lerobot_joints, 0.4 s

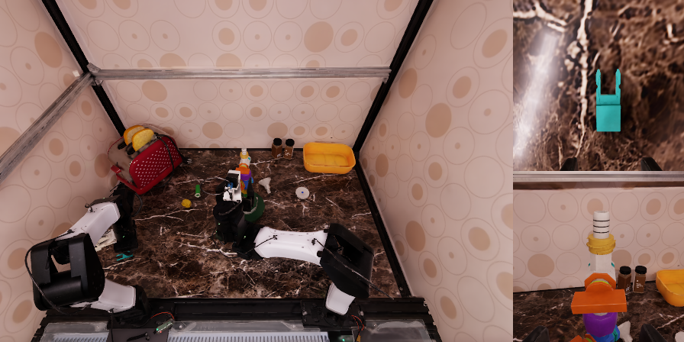R joints 70 96 62 36 73 -1, 321 -5 290, 99 -15 -1, -15 -99 0, 62. L joints 13 84 51 -60 -15 -98, 205 396 60, -10 23 -97, 93 36 -1, 40. Camera -131 -52 878, 64 -1 -77, -1 -100 1
{"right_j1.pos": 69.9, "right_j2.pos": 96.4, "right_j3.pos": 61.7, "right_j4.pos": 35.7, "right_j5.pos": 72.9, "right_j6.pos": -1.2, "right_grip.pos": 69, "left_j1.pos": 12.6, "left_j2.pos": 84.4, "left_j3.pos": 51.3, "left_j4.pos": -59.7, "left_j5.pos": -15.0, "left_j6.pos": -98.2, "left_grip.pos": 45}

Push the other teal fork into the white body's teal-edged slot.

{"right_j1.pos": 69.1, "right_j2.pos": 97.3, "right_j3.pos": 62.7, "right_j4.pos": 35.6, "right_j5.pos": 73.4, "right_j6.pos": -5.4, "right_grip.pos": 71, "left_j1.pos": 14.1, "left_j2.pos": 85.6, "left_j3.pos": 47.3, "left_j4.pos": -51.2, "left_j5.pos": -15.3, "left_j6.pos": -95.8, "left_grip.pos": 44}
